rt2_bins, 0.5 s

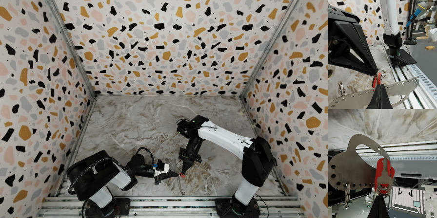R 120 -44 155, -61 33 -72, -32 -93 -15, 2. L 107 -8 138, -14 -99 -4, -99 14 -7, 2. Camera -121 57 875, 64 -1 -76, 0 -100 2

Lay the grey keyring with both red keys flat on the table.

0 128 127 128 128 128 128 255 128 124 128 128 128 128 255
